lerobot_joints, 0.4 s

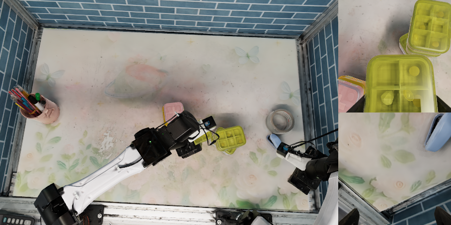R joints -37 85 70 -77 0 -93, 192 -451 132, -3 2 -100, 82 -57 -4, 88. L joints -52 110 93 -38 8 9, 289 -103 158, 25 -53 -81, -90 -44 1, 70. Camera 174 -27 948, 23 1 -97, 5 -100 0
{"right_j1.pos": -37.1, "right_j2.pos": 84.6, "right_j3.pos": 69.6, "right_j4.pos": -77.0, "right_j5.pos": 0.4, "right_j6.pos": -92.5, "right_grip.pos": 95, "left_j1.pos": -51.6, "left_j2.pos": 109.8, "left_j3.pos": 93.4, "left_j4.pos": -38.3, "left_j5.pos": 8.0, "left_j6.pos": 9.2, "left_grip.pos": 76}

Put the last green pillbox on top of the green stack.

{"right_j1.pos": -37.8, "right_j2.pos": 83.3, "right_j3.pos": 69.5, "right_j4.pos": -76.9, "right_j5.pos": 0.5, "right_j6.pos": -92.6, "right_grip.pos": 96, "left_j1.pos": -54.8, "left_j2.pos": 116.2, "left_j3.pos": 103.7, "left_j4.pos": -40.4, "left_j5.pos": 10.9, "left_j6.pos": 12.1, "left_grip.pos": 72}
